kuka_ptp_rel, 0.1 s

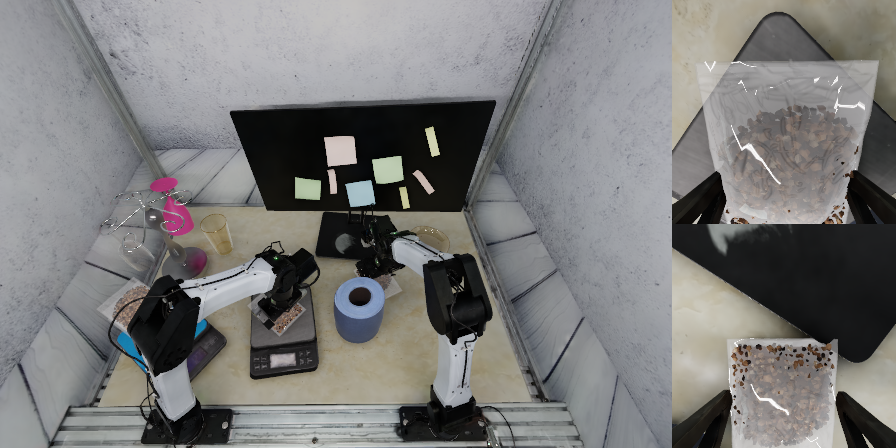R joints 16 113 77 -37 -3 -9, 413 -179 40, 28 13 -95, 42 -91 0, 86. L joints -42 106 77 -62 -11 -91, 270 108 67, 11 16 -98, 75 -66 -2, 87. Camera -132 -55 882, 66 0 -75, -1 -100 -1

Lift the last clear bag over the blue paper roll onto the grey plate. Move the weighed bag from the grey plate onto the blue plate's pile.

R: PTP_REL {A1 -0.03, A2 0.21, A3 0.12, A4 -0.11, A5 -0.01, A6 0.01}
R: GRIP(83.3)
L: PTP_REL {A1 0.02, A2 0.07, A3 0.03, A4 -0.05, A5 0.01, A6 0.08}
L: GRIP(83.1)
